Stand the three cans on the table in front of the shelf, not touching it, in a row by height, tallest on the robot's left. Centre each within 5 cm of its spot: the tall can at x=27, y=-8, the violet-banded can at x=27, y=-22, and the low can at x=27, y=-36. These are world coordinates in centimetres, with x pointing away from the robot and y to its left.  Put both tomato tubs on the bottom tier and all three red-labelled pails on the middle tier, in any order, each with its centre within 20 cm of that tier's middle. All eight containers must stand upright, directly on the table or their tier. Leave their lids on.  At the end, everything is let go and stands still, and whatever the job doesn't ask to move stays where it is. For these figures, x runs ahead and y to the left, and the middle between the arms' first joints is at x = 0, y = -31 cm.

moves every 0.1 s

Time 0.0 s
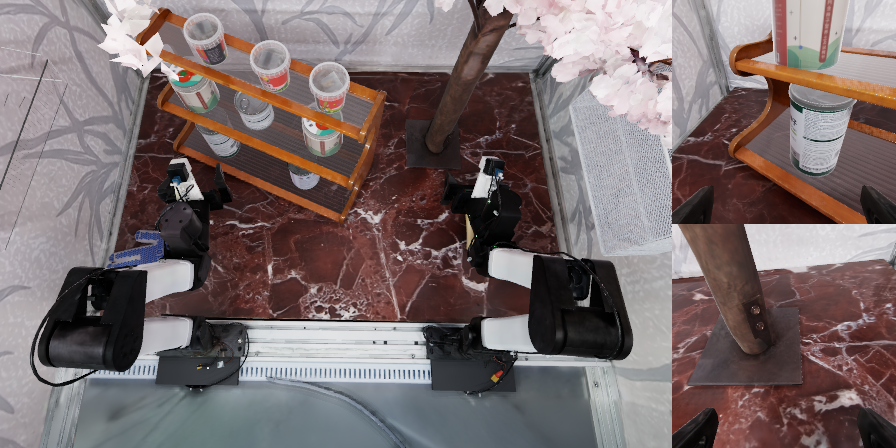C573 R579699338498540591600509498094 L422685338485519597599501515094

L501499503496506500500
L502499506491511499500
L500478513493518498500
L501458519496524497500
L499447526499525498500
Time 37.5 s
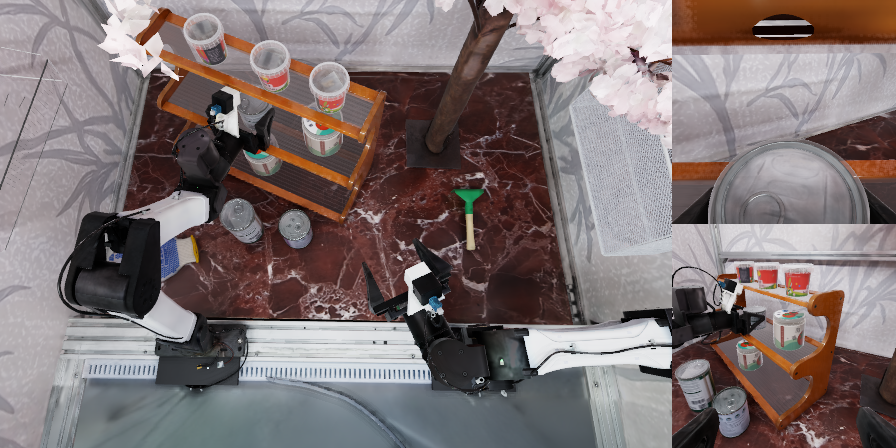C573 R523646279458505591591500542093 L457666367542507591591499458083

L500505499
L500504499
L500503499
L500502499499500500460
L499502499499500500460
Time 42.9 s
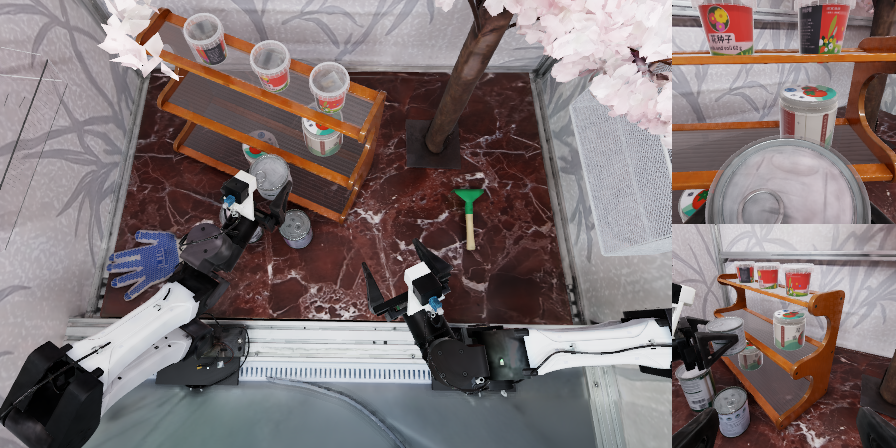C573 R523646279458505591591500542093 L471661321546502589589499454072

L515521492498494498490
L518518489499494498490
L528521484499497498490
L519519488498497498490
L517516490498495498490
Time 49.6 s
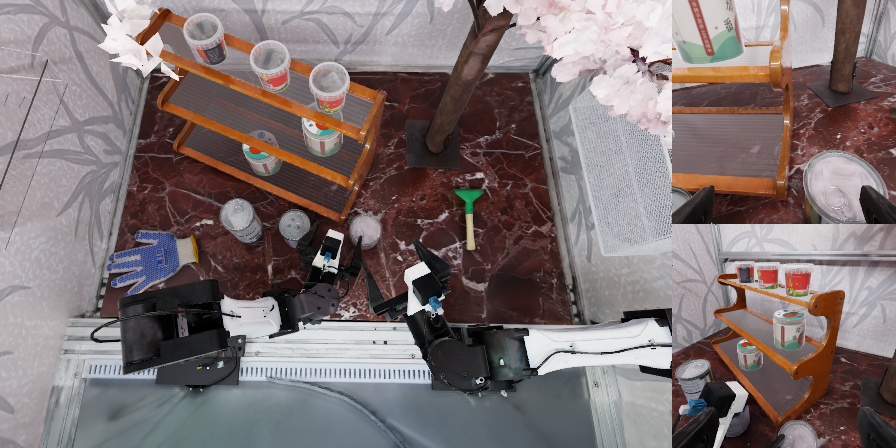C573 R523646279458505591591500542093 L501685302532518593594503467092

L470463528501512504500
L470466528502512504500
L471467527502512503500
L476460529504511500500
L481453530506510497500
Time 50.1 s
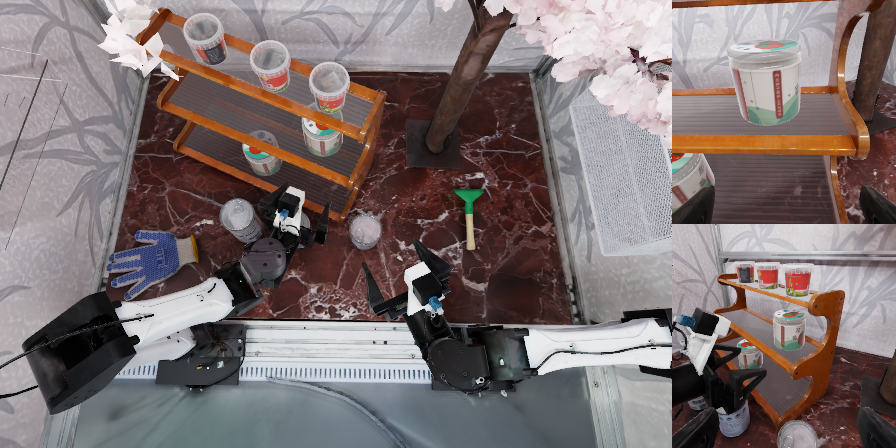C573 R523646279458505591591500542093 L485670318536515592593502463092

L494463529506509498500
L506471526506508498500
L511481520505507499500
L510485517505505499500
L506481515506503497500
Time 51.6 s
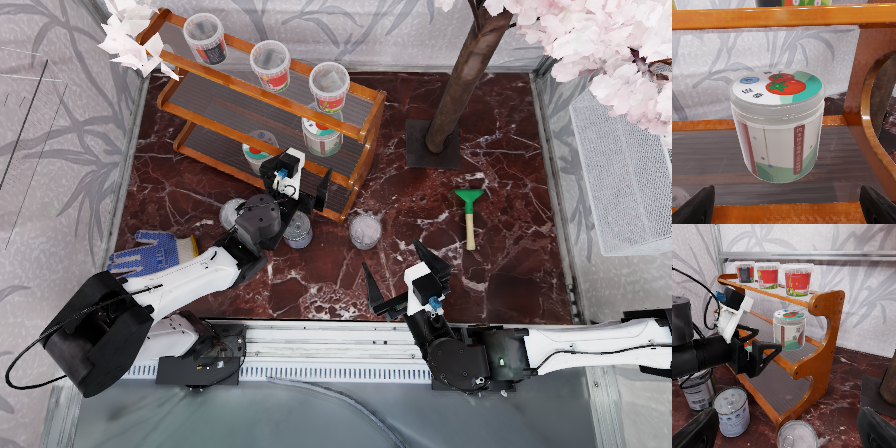C573 R523646279458505591591500542093 L488666332542514590591501458092

L499480504506499496500
L499480504506499496500
L500482503505499496500
L500486502504500497500
L499492501
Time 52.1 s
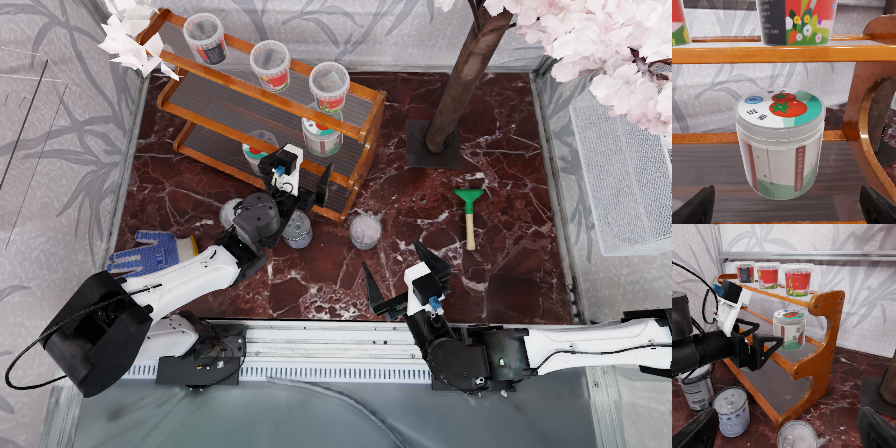C573 R523646279458505591591500542093 L488662333542509590591499458093

L499496500
L500498499
hold
hold
L503498507
L505497515
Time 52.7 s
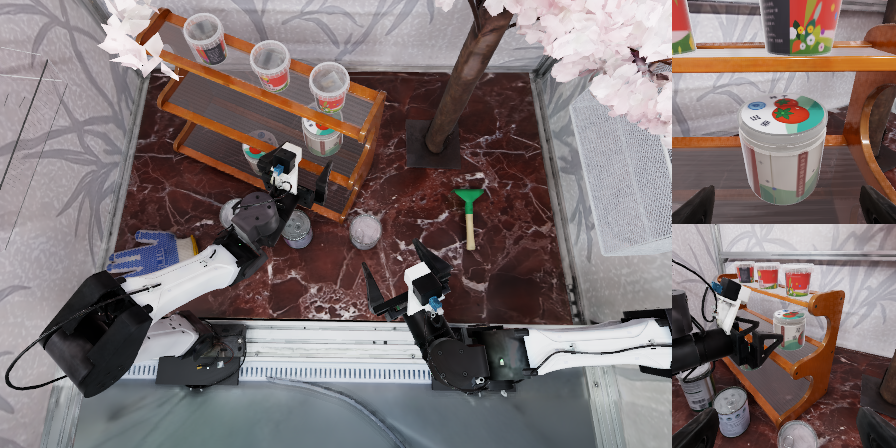C573 R523646279458505591591500542093 L488660334542507591591499458093

L508498524
L510507528
L512513528498501503500
L513514527498501503500
L512512524498501503500
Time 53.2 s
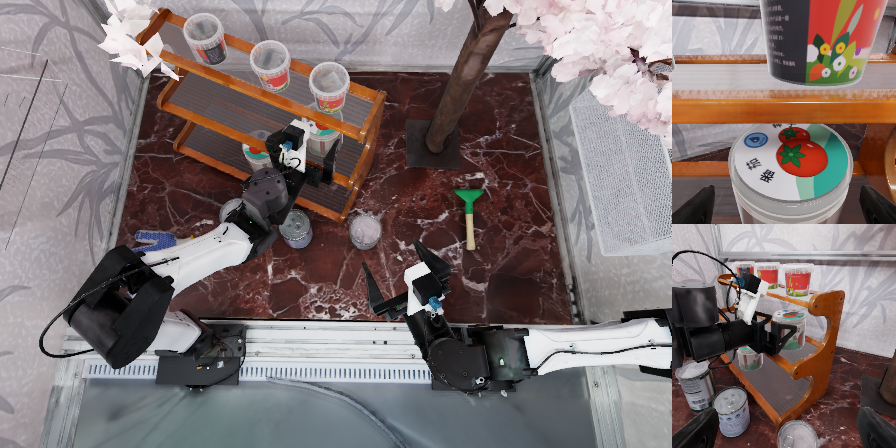C573 R523646279458505591591500542093 L492659345541507591591499459093

L511512522498501503500
L509509518498501502500
L508508515
L506509509
L504512505497501502500
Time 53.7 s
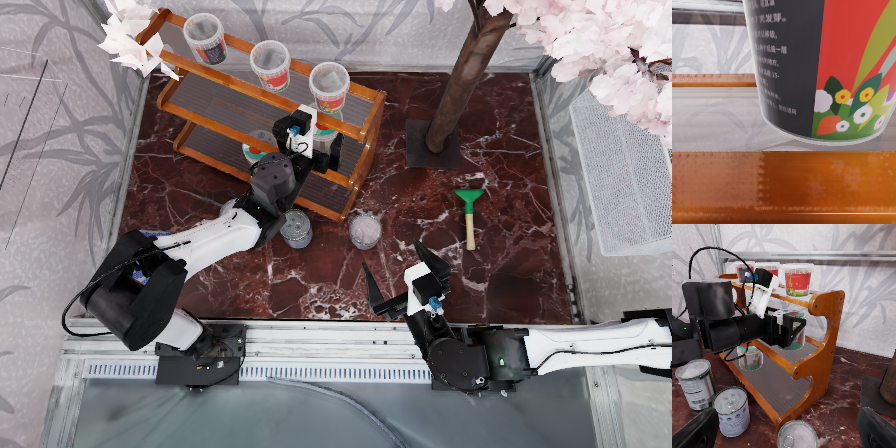C573 R523646279458505591591500542093 L495657351542504591591498458093

L502516502497500503500
L502518502496500503500
L501517502496500503500
L501516502497500503500
L501514501497500503500
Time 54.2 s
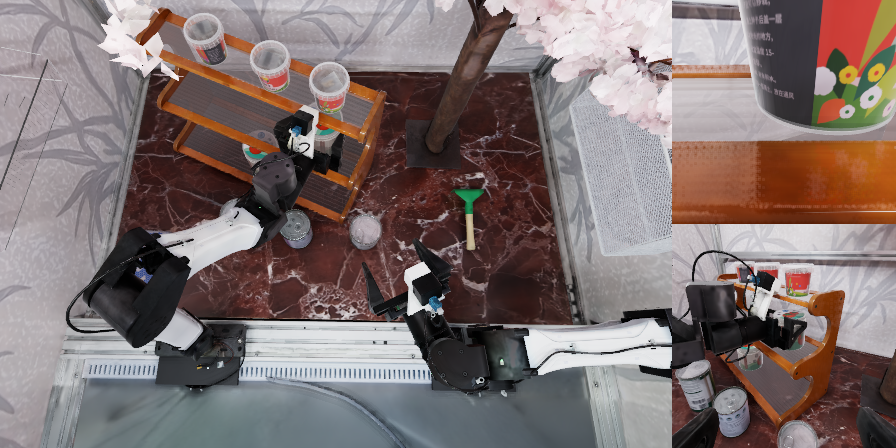C573 R523646279458505591591500542093 L495659351542506591591499458093

L500510501498500502500
L500505500
L500503499
L500503500499500501460
L500503500499500501460
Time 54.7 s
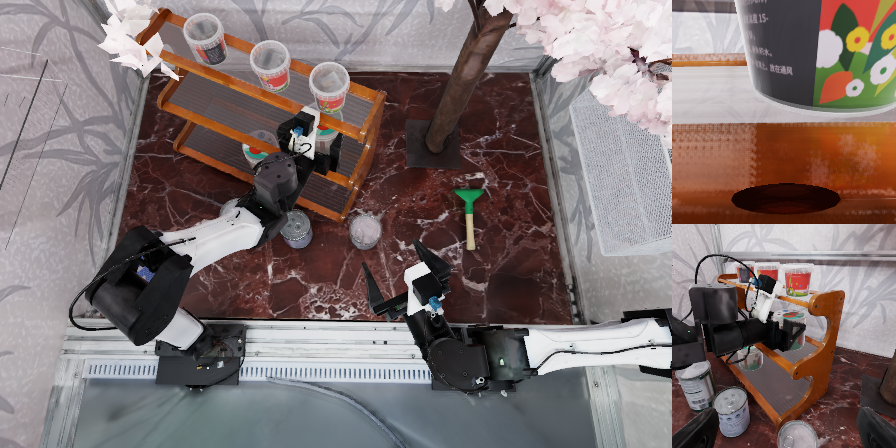C573 R523646279458505591591500542093 L495660352542507591591499458084

L500502499499500500460
L500502499499500500460
L500502500499500500460
L499488498501500499490
L499475497
L499478497
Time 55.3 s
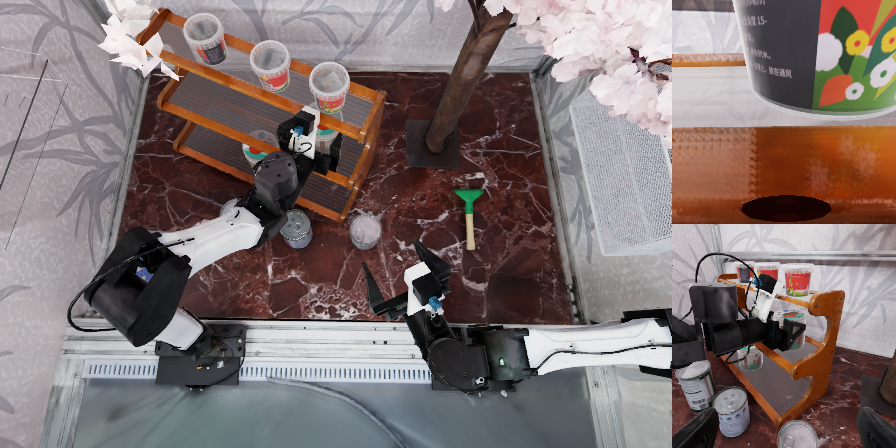C573 R523646279458505591591500542093 L495660352542509590591500458084

L499482497500500500490
L499482498
L499482498
L499482498503500498490
L499482498503500498490
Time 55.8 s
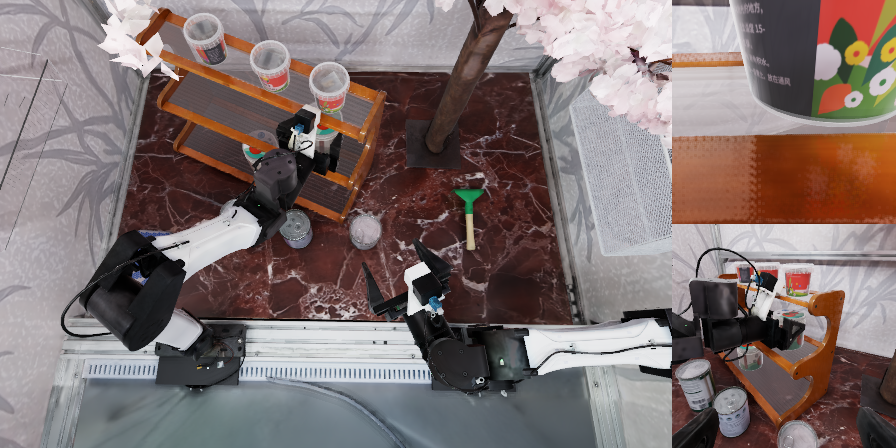C573 R523646279458505591591500542093 L495660351541512590591500458084

L499482498503500498490
L500482498503500498490
L500482499503500497490
L500482500504500497490
L501483500504500497490
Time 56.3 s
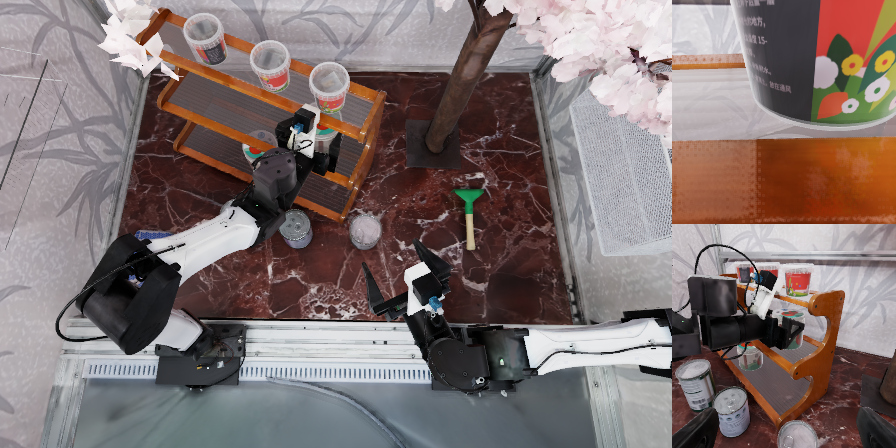C573 R523646279458505591591500542093 L495659351541513590591501458084

L501484500504500497490
L501488500504500497490
L500493501503500498490
L500496501
L500498500
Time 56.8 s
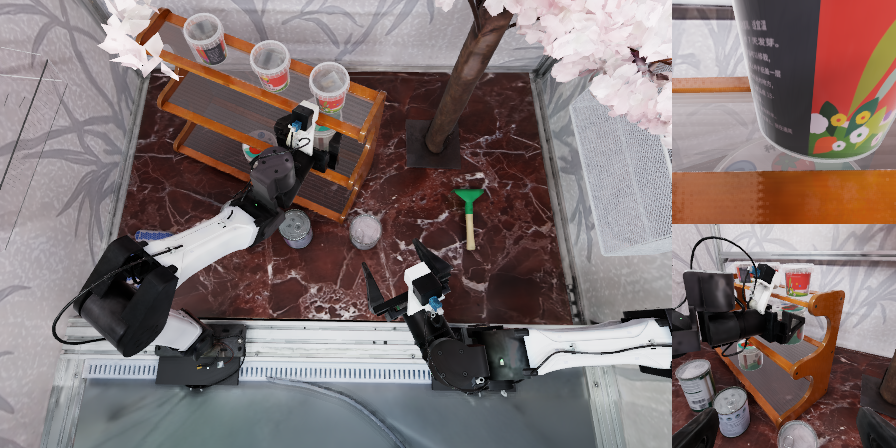C573 R523646279458505591591500542093 L495656351542509591591500458084

hold
hold
L500503500
L500504500
L500505500
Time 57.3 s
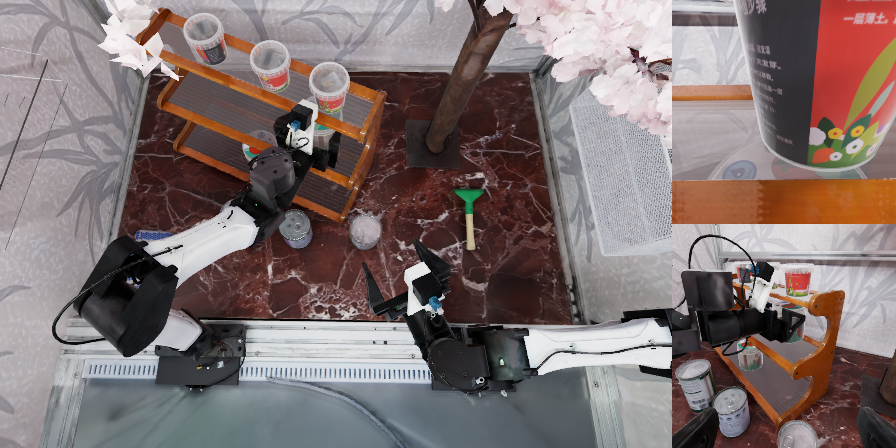C573 R523646279458505591591500542093 L495655351542507591591499458084

L500505500
L500505500
L500505500
L500505500
L500504500
L500504500
L499505493497500501490
L497506486496500502490
L492505479497499502490
L490499474
L485496468
L481497464
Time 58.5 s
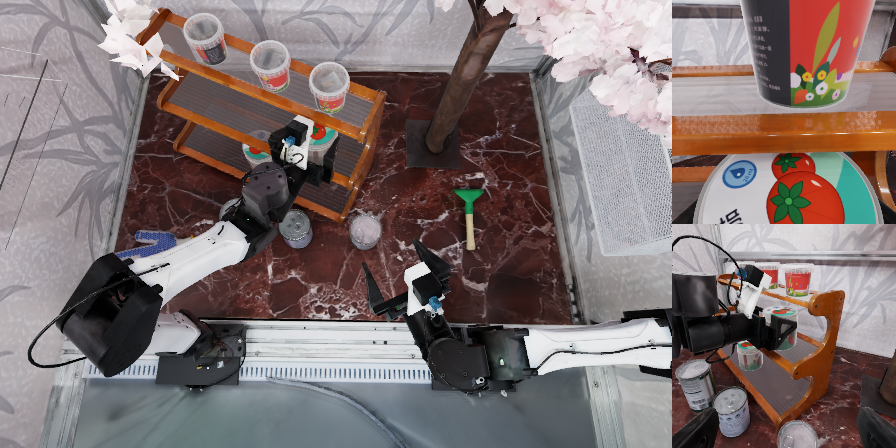C573 R523646279458505591591500542093 L491656342542510590590500457084

L484499471
L484501471498498500490
L483504468497498501490
L484508471496498501490
L484508469497499501490
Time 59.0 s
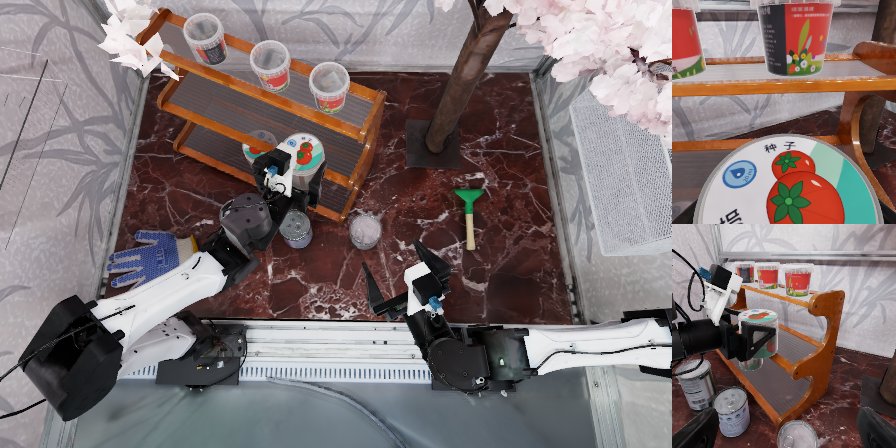C573 R523646279458505591591500542093 L485656329543509590590501457084

L483509468496499501490
L485512471496499502490
L478510479496501501490
L470511487495503501490
L461515497494505502490
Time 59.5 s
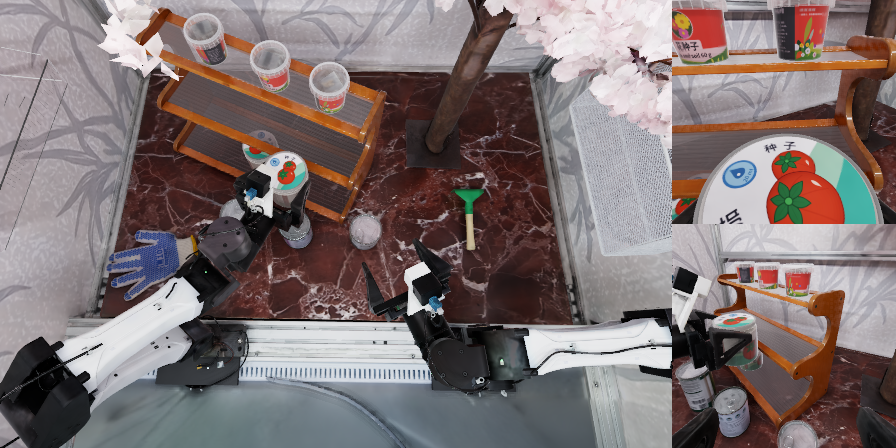C573 R523646279458505591591500542093 L476656321543510590590501456084

L460514504494507502490
L470514506495510502490
L476516507494511503490
L478512508495512502490
L476508511496511501490
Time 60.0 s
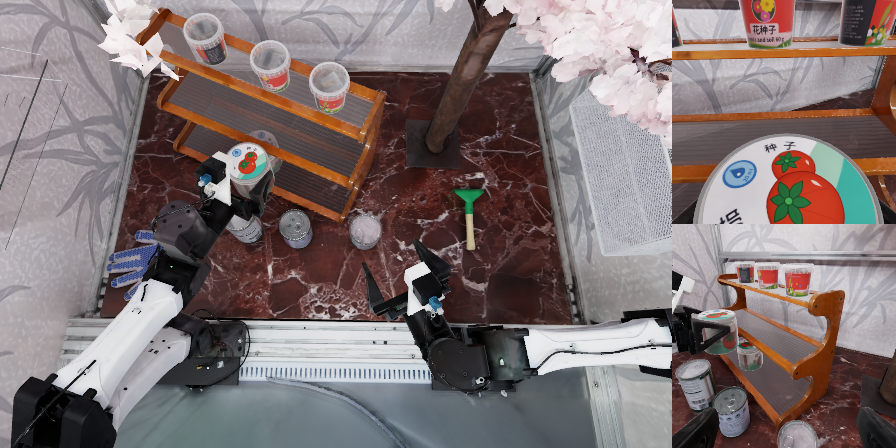C573 R523646279458505591591500542093 L457659327544514589590499455084

L486506507497510501490
L486499507500509501490
L482489509504508501490
L471486515507506501490
L477484513507505501490
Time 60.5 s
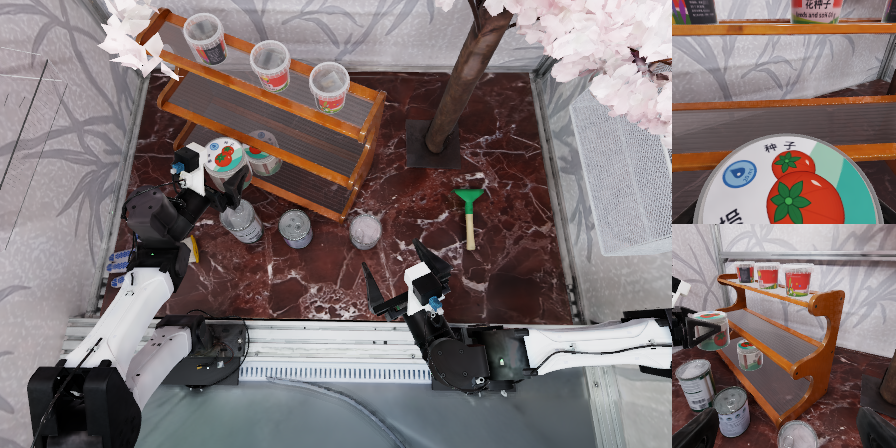C573 R523646279458505591591500542093 L445663333546517587589499454084

L479489511508506501490
L477493510510505502490
L470499512510504502490
L479497509509503502490
L483502505510503502490
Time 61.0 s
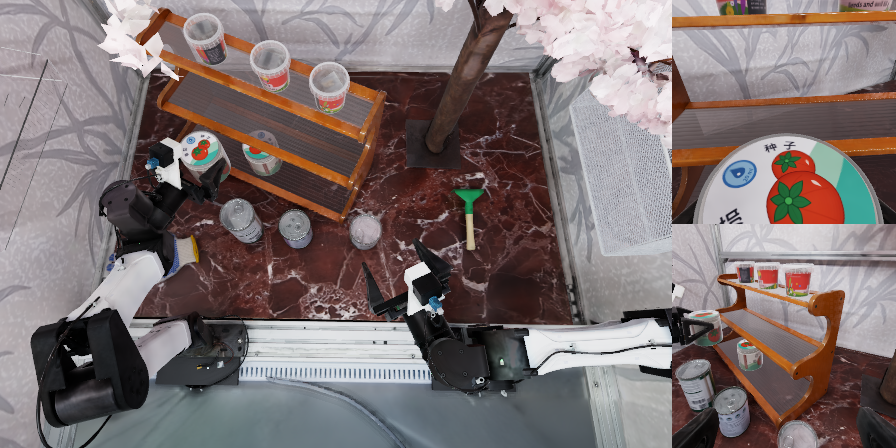C573 R523646279458505591591500542093 L433665338546512588589502454084

L482508504510502501490
L476519503509501500490
L475528503506499499490
L479526502506499499490
L481523502506499498490
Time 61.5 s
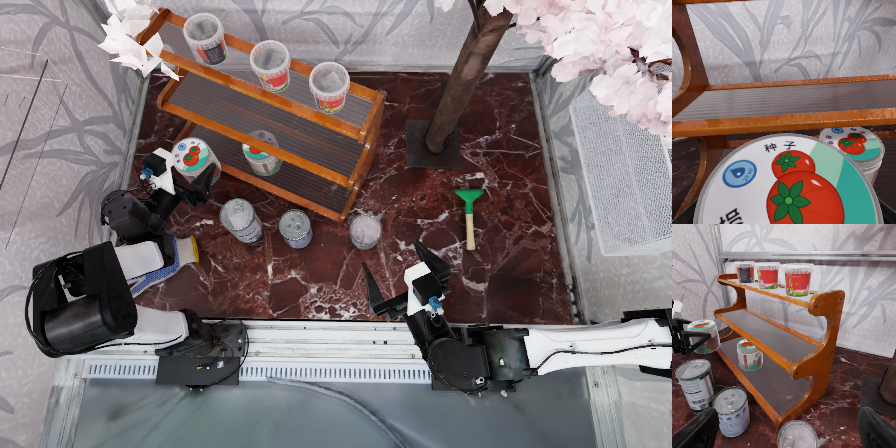C573 R523646279458505591591500542093 L423678340544508590590503456084

L485515501506500498490
L486516506503499497490
L487518512502499497490
L486522517500498496490
L494523525496498495490
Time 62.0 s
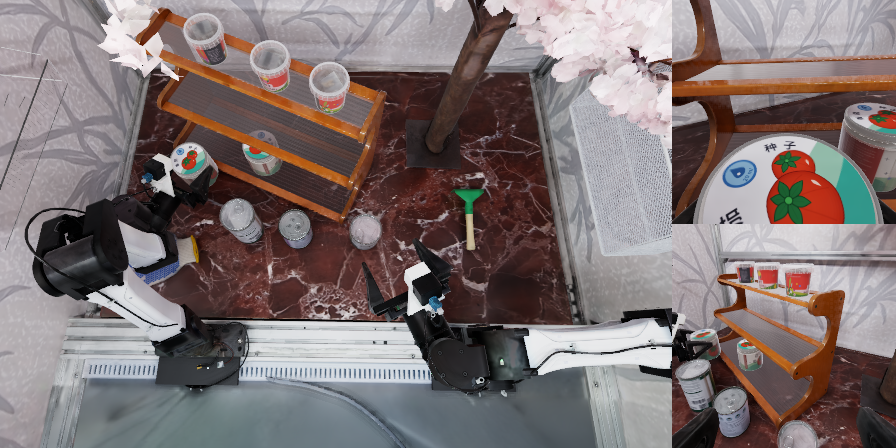C573 R523646279458505591591500542093 L417689344542506591591500458084

L504520529494498495490
L509516531493498495490
L514517534492498495490
L511519533491497495490
L508517530492496496490
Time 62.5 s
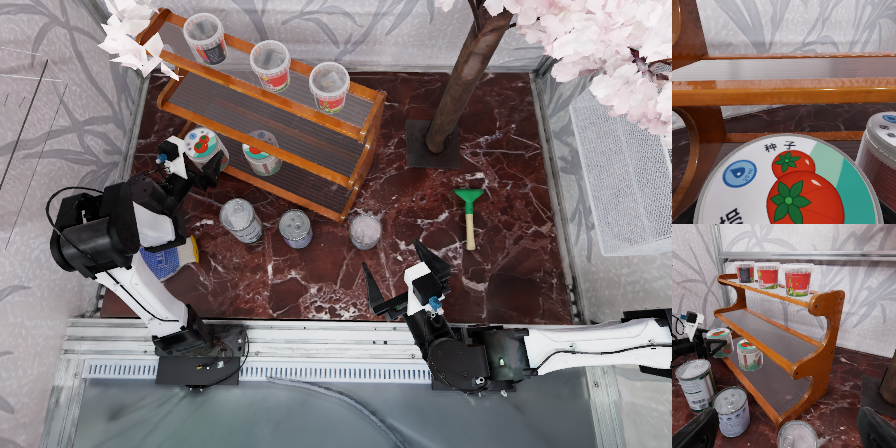C573 R523646279458505591591500542093 L423691357543507590590499457084

L506514526493497496490
L505513522494497497490
L504511519494498497490
L504511516495498497490
L504511513495498497490
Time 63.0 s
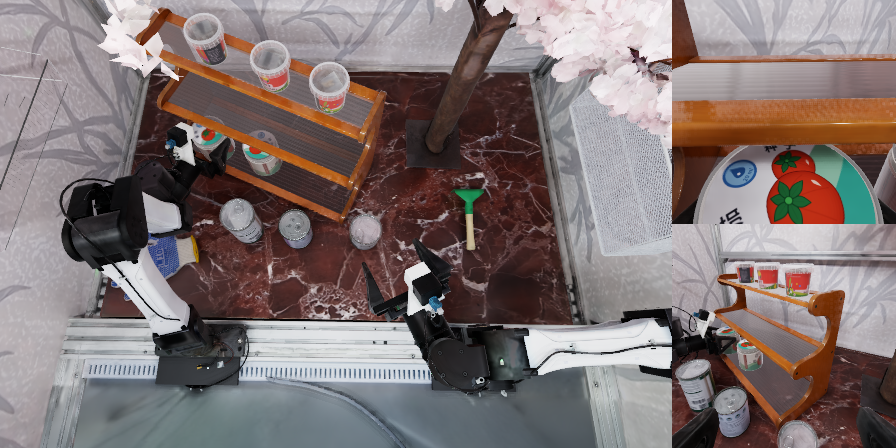C573 R523646279458505591591500542093 L426691364542507590591499458084

L503511512495498497490
L503510511495499497490
L502509508495499497490
L501510508497499498490
L502511509498500499490
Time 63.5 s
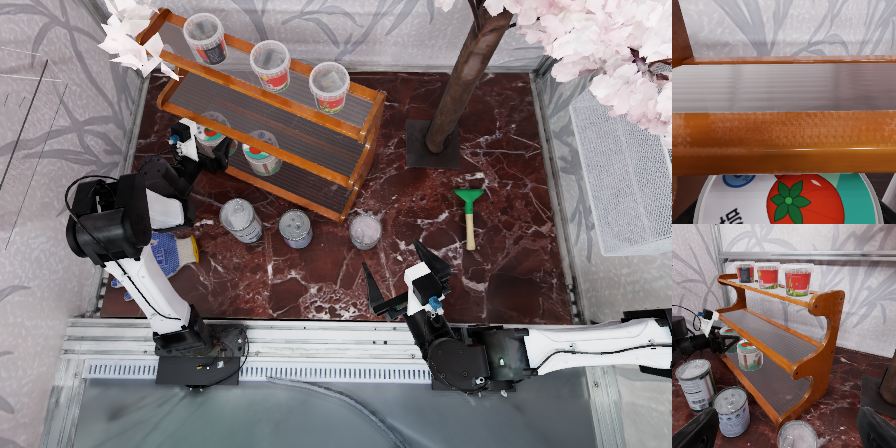C573 R523646279458505591591500542093 L427692367542507591591499458084

L502511509
L501507507
L501504504
L501504503
L501504503
L501504503
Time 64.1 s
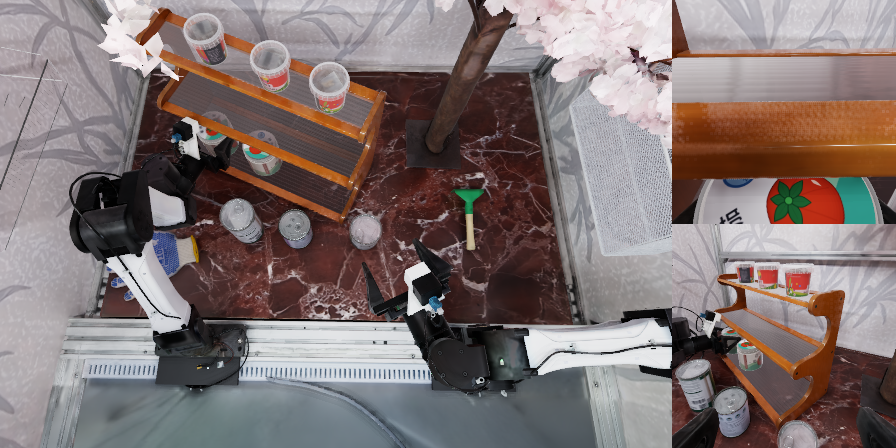C573 R523646279458505591591500542093 L427693368542507590591499458084

L500504503
L500504502
L500503501
L500502500
hold
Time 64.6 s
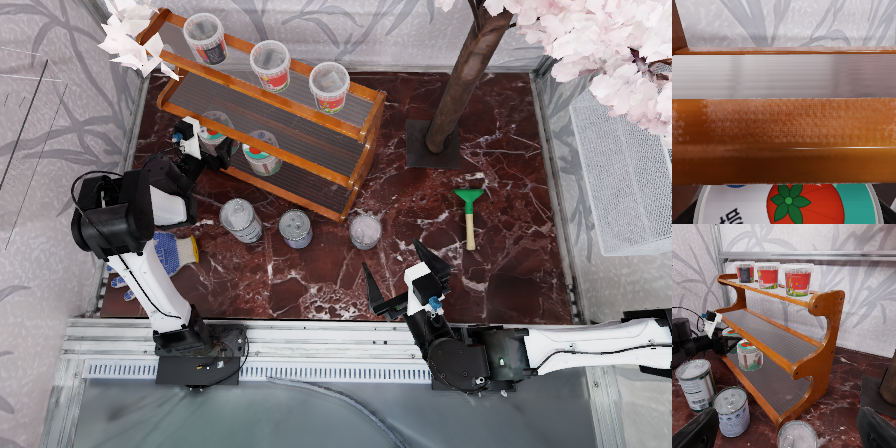C573 R523646279458505591591500542093 L427694369542508590591498458084

hold
R493495507499502502500 L500508499
R486489515499504504500 L500514499497500499490
R478485525499508504500 L500513499498500499514
R474482530499510505500 L500511498497500499510
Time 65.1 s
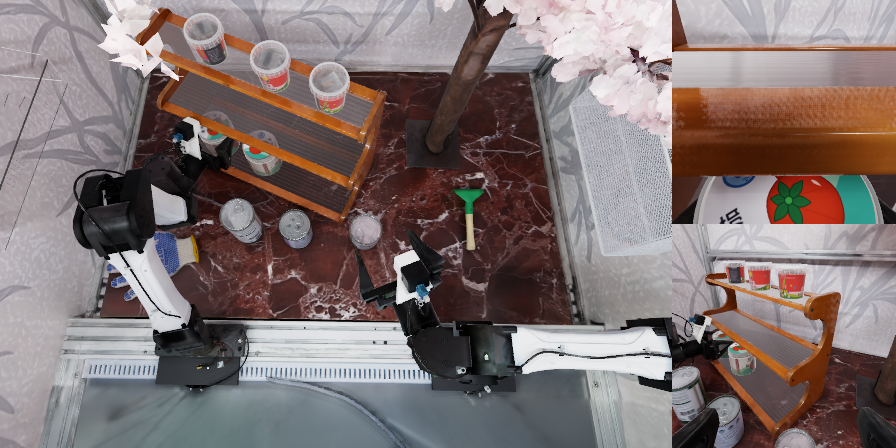C573 R519645285466506594594499535093 L427695369542507591591498458088

R476483526499509505500 L500511497496500499509
R478483528499510505500 L497505489497500500500
R480482531499513504500 L493501480498501501500
R481483534499515503500 L491499475
R480488534499515500500 L488494469498501501500
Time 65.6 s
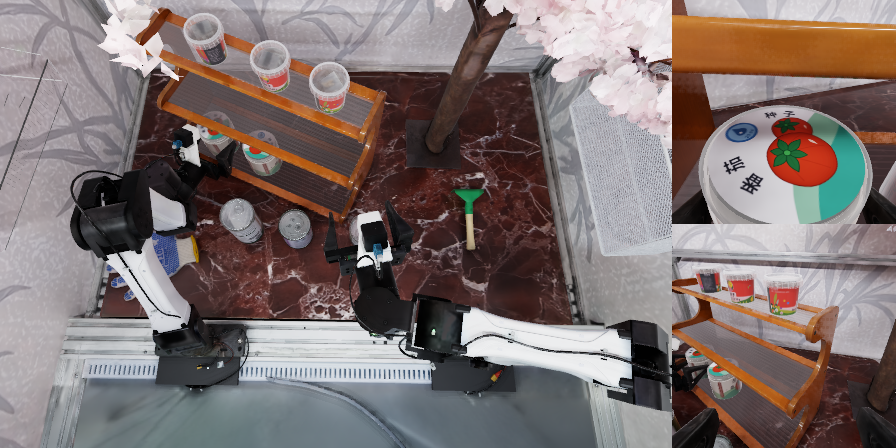C573 R509641298482508598598498518093 L425698365541511590591495459092

R482491535498516498500 L487490466498501501500
R484494533498515496500 L489492465497502502500
R483494533498516496500 L493491468495501501500
R484494532498516496500 L497491471493501500500
R483493532499516496500 L499491473491500499500
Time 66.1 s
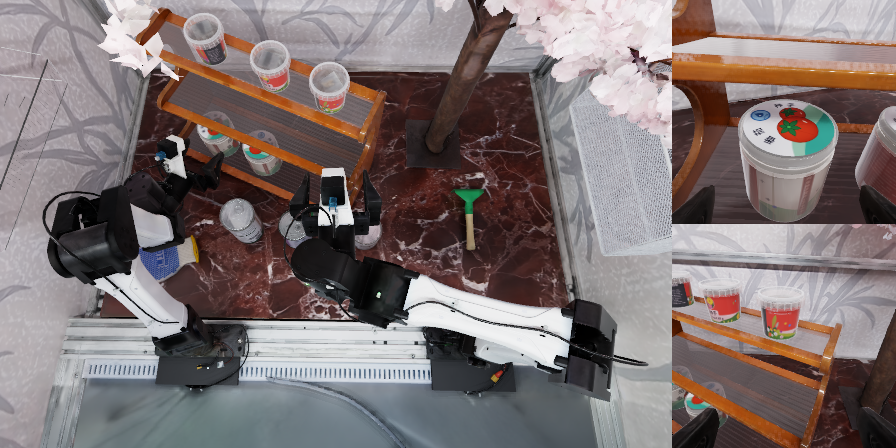C573 R499636312500510600600496500093 L421692355540514591592493461092

R485493533499514498500 L505485480491499499500
R486494534500513499500 L510482485490497498500
R486493536500513500500 L513480488490496498500
R490495534500509501500 L513478491491496498500
R494498532500505501500 L509478492491495498500
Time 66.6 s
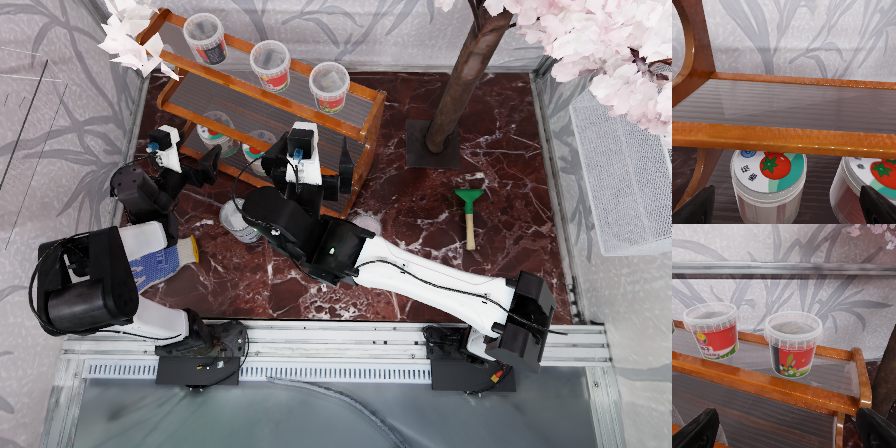C573 R492631326514510599599499486093 L425677352538516591593493463092

R497501530501502501500 L505476495492494499500
R495501525 L502481497494495499500
R494502518 L503477497495495500500
R496502512500499500500 L504477495494495499500
R499501510 L507468494495495500500
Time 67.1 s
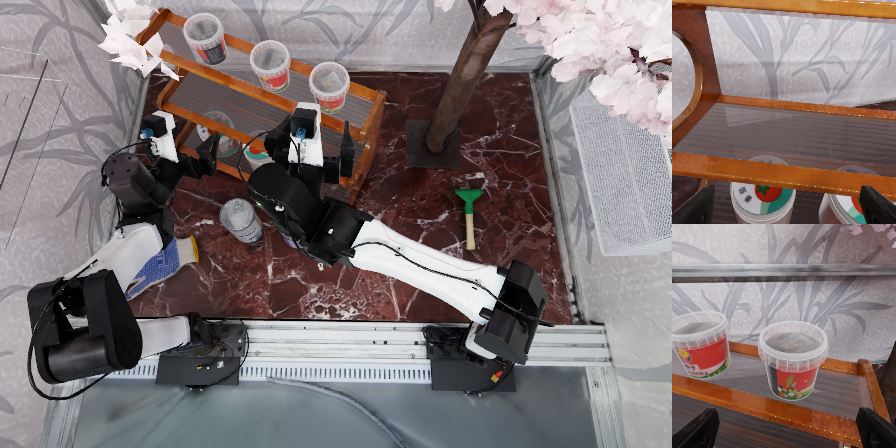C573 R493632333516509598599500484093 L427665351533517593595493468092

R500502509 L505471495497496500500
R499502507 L504473495496496500500
R497502505 L504476495495495500500
R497502503 L506470494496495500500
R497502503 L505472493498496500500
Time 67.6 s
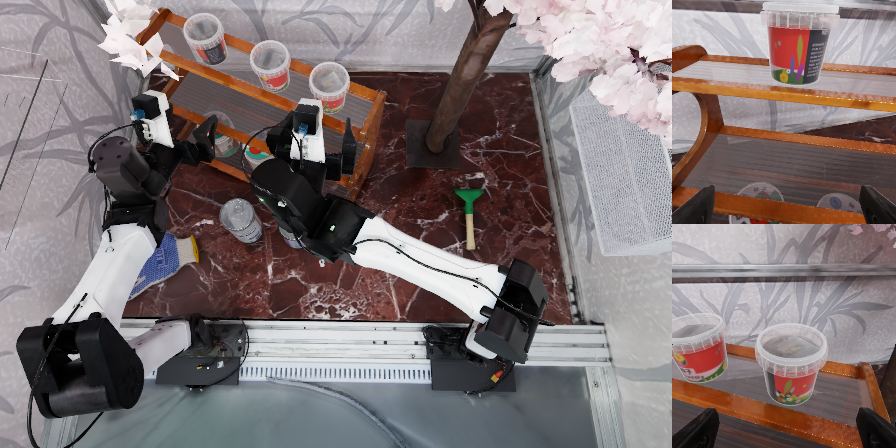C573 R494631334516509598599500484093 L431649351529516594596495471092

R497502504 L504471496499496500500
R497503503 L504472498499496500500
R498502503 L506468500501496501500
R499501502 L504472499501496501500
L503482506501497501500
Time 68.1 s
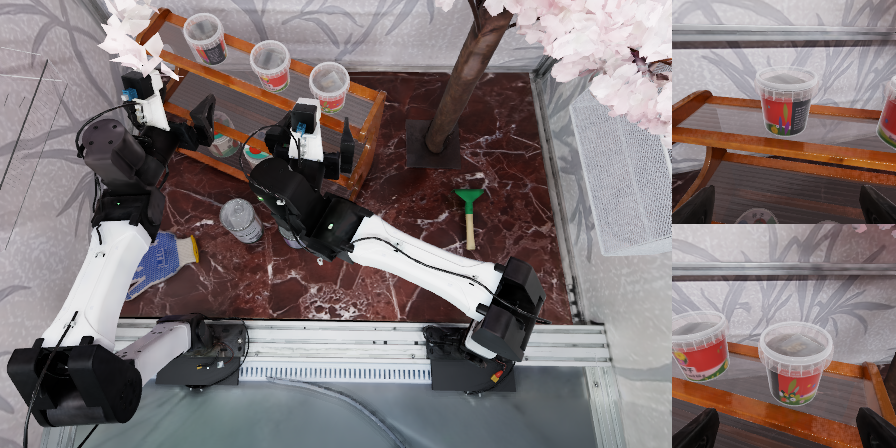C573 R493632335515510598599499485093 L434636352526512596596497474092

L503492513
L504498518
L504502518498499500500
L502502513
L501498509501499500500
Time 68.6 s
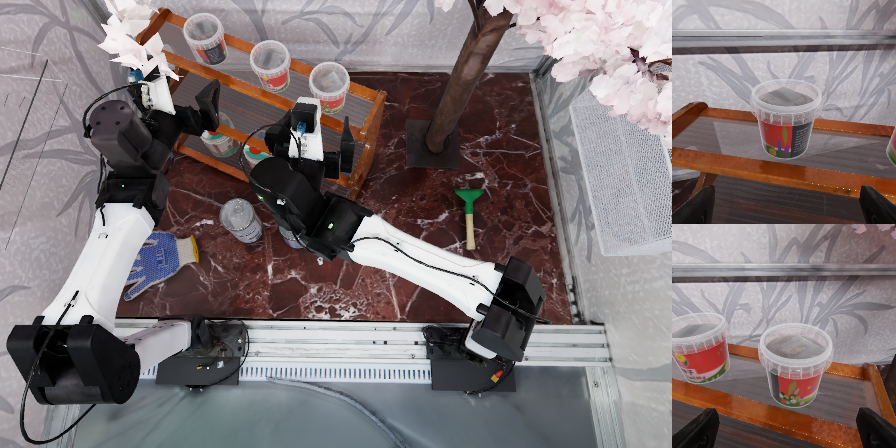C573 R493632335515509598599500485093 L436635359526513596597497475092

L501494507
L501491507504500501500
L501489507504500501500
L501490507505500501500
L501490507504500501500
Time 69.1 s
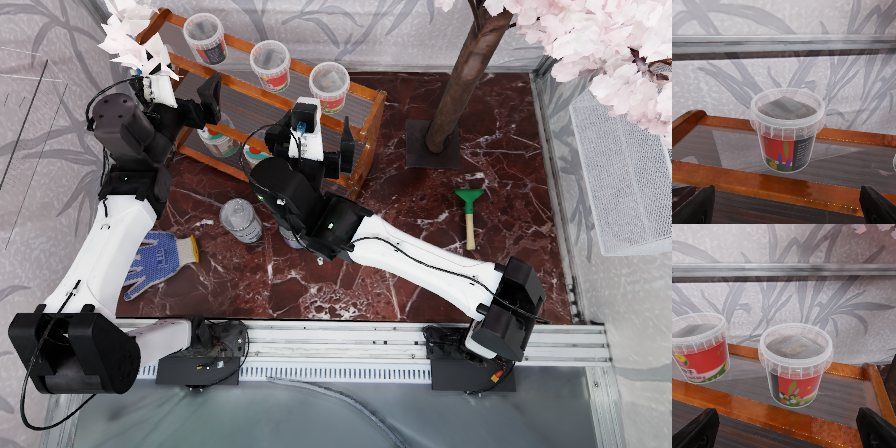C573 R493632335515509598599500485093 L437633362526511596597497475092

L501492505503500501500
L500493502
L500494500
L500495500
L500496500
L500496500
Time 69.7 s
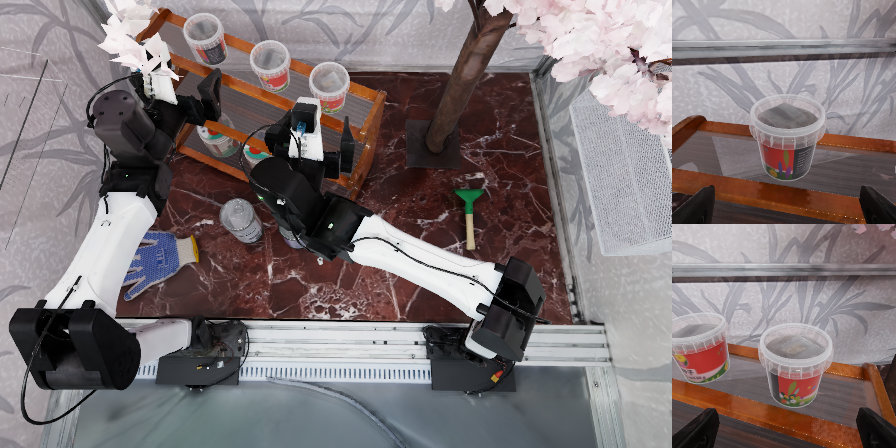C573 R493632335515509598599500485093 L437633363526509596597497475092

L500496500
L500497500
L500498500
hold
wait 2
R502500508 L503498508501500500500
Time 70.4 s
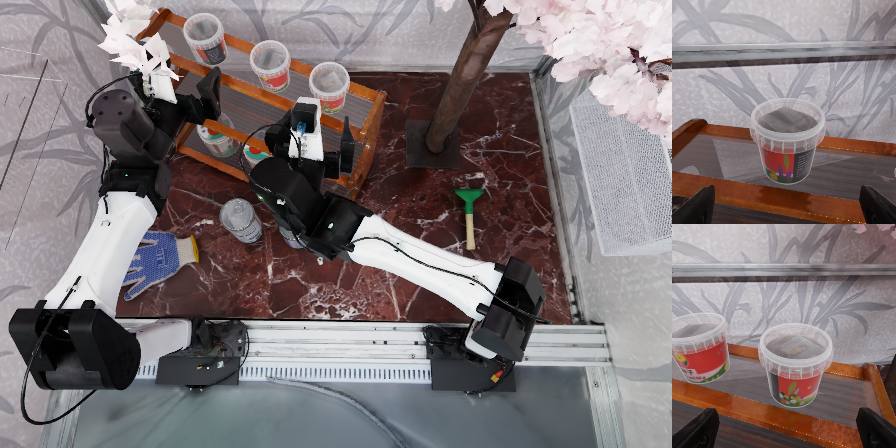C573 R493632335515510598599500485093 L437632363525508596597498475092

R504501516 L506496517
R506499527 L509498530
R506497532 L510502537
R504496533 L508505536
R502497531 L507507532
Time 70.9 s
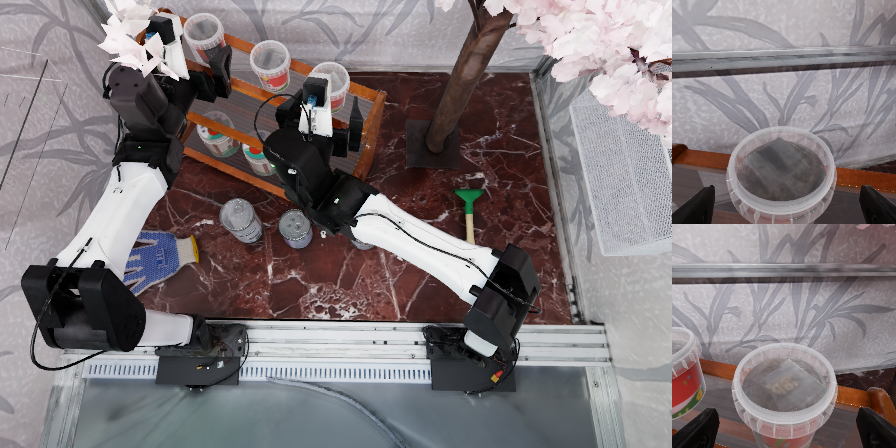C573 R497632347518510598598499482093 L442631375526508596597498474092

R500498523 L503504523
R499499517500498500500 L501501518
R497498508500498500491 L499500510500499500492
R496497503500498500491 L499501505499499500492
R497499500500498500495 L499504502499500500495
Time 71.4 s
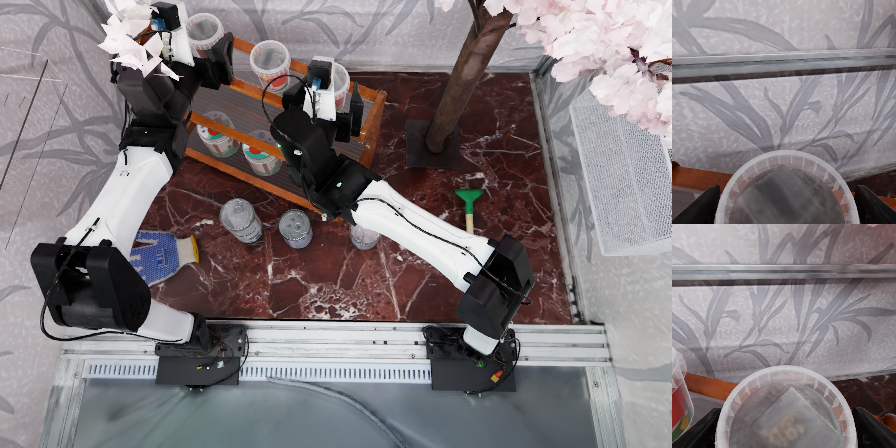C573 R498632352517510598599499483085 L442630381525507597597499475085

R498500499 L500505501
L500505501
L500505501
R499500499500499500491 L500505501498500500490
R499500499500500500491 L500505501498500500490
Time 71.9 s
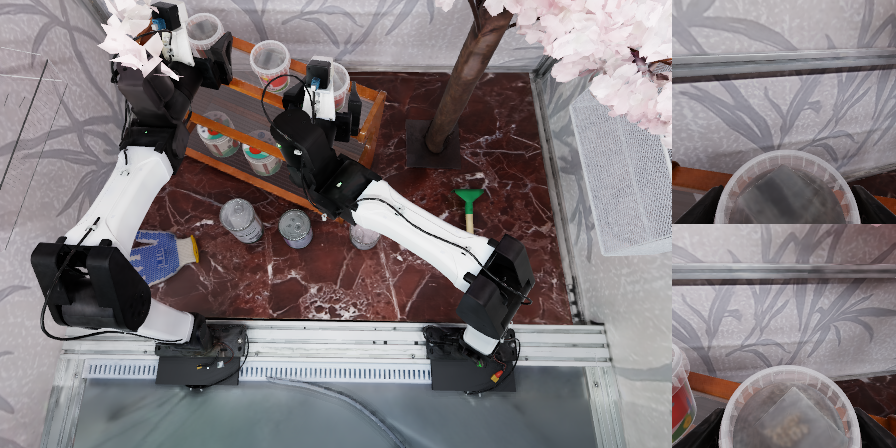C573 R498632352516510598599499484078 L442631381525507597597499475078

R500500499500500500495 L500504501499500500495
L500503501
L500502500
hold
R500500499500500500460 L500501500499500500460
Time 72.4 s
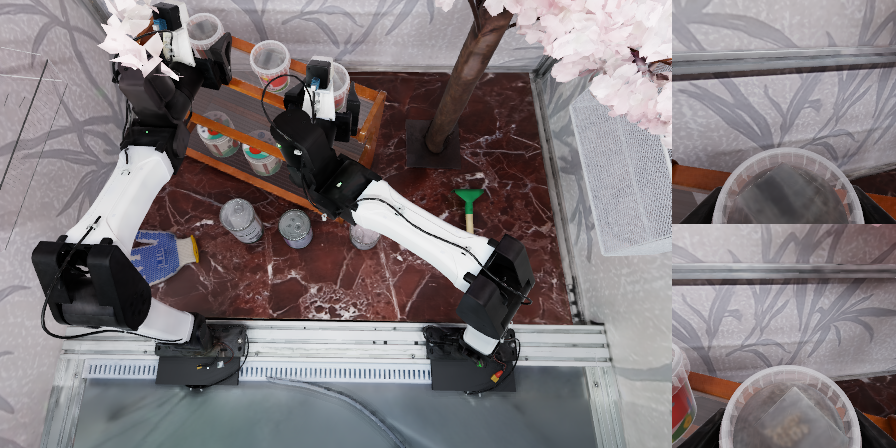C573 R498632352516510598599499484073 L442631381525507596597498475073

R500499500500500500460 L500501500499500500460
R501500500500500500460 L500501500499500500460
R501499500500500500460 L500501500499500500460
R500499499500500500460 L500501500500500500460
R500495499500500499490 L499492497
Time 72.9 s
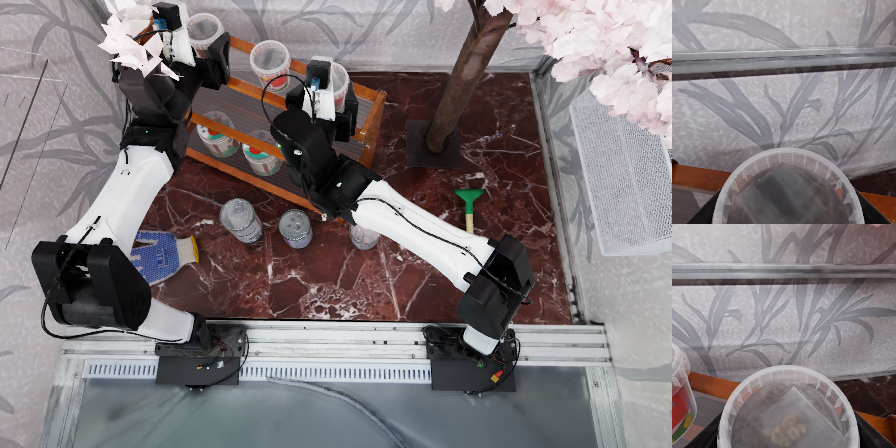C573 R498632352516510598599499484070 L442631381525508596597498475070

R501492499499500498490 L499485495
R501489499498500497490 L499480494
R501487499498500497490 L499476493
R501488499 L499476493
R501490500500500500490 L499476493504500500490
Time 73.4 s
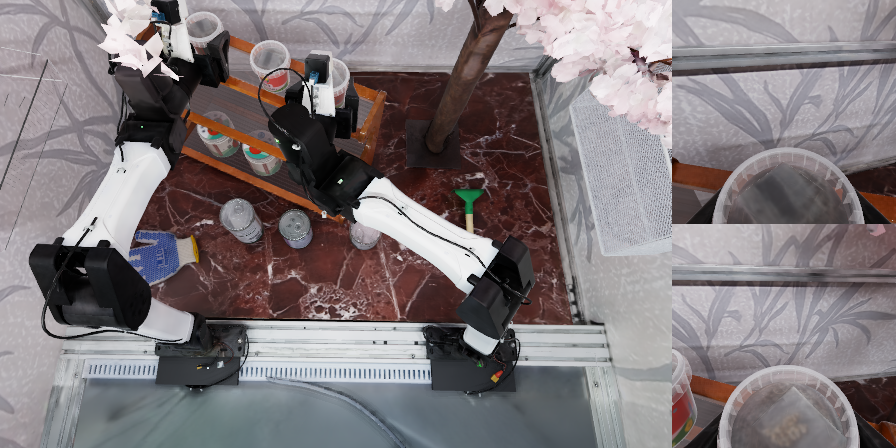C573 R498630352516512598599496484070 L442631381525512596597498475070

R501490500 L499476494505500500490
R500486500501500502490 L499475495505500500490
R499483500502500502490 L499474495506500500490
R499483501502500503490 L499474496506500500490
R500485501502500502490 L499477496505500500490
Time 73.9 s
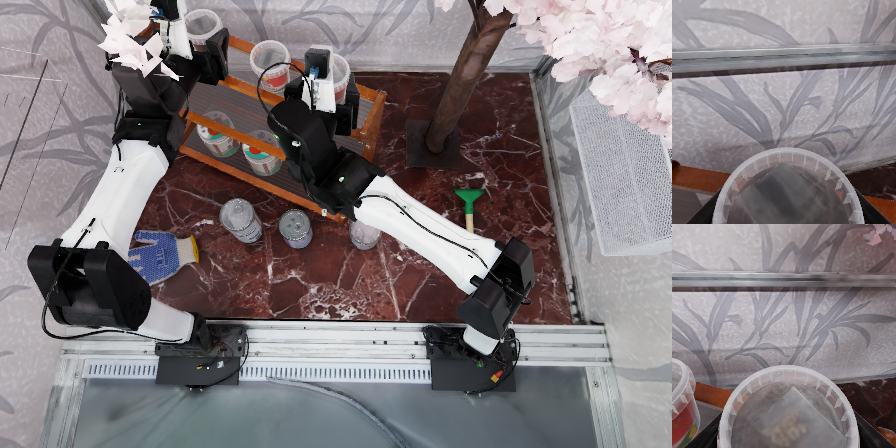C573 R498627352516511598599498484070 L442629381525513596597497475070

R500489501 L499478496505500500490
R499493501 L499480496505500500490
R499494500 L499482496505500500490
R499494500 L499482496505500500490
R499494501 L499482496505500500490
R500494501 L499483496505500500490
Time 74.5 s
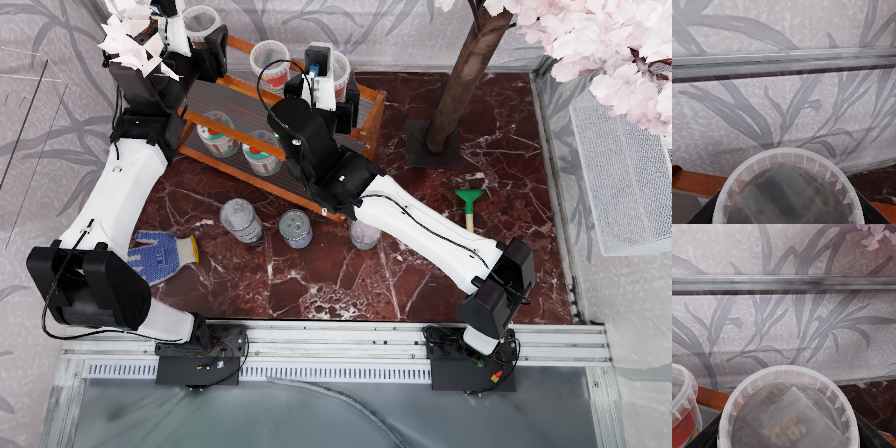C573 R498625352516510598599498484070 L442627381525512596597498475070

R500495501 L499485496505500500490
R499498500 L500488497504500500490
L500493499
L500498500
R500502501
